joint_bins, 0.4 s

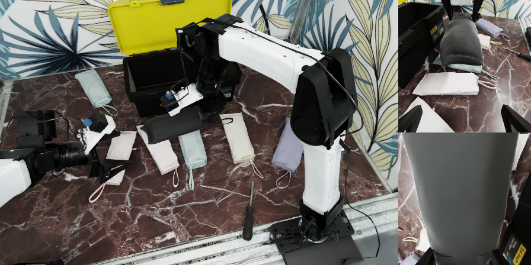R joints 28 112 103 -78 -12 -77, 323 -92 151, -6 20 -98, 97 25 -1, 52. L joints -9 75 39 -15 53 45, 266 121 149, 21 -85 -47, -97 -25 2, 93. Camera -104 8 722, 54 -12 -83, -23 -97 0

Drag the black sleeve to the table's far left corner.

128 128 128 128 128 128 32 105 139 138 149 112 102 254
